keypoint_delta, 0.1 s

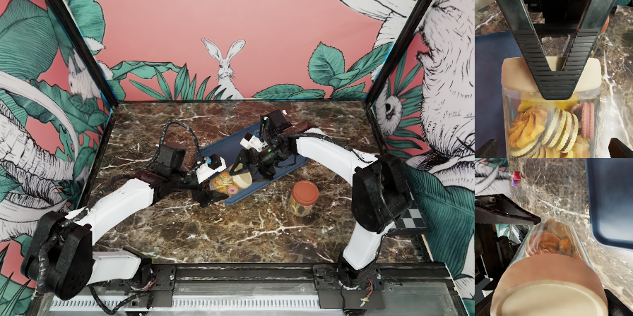R 3 707 404, -75 62 -22, 60 78 15, 84. L -63 724 388, 81 54 21, 26 -2 -97, 93. Camera 871, -1 83 55, 100 2 0

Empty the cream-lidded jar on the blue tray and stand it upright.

R500500500524532506476468494 L507508502501500504499497503
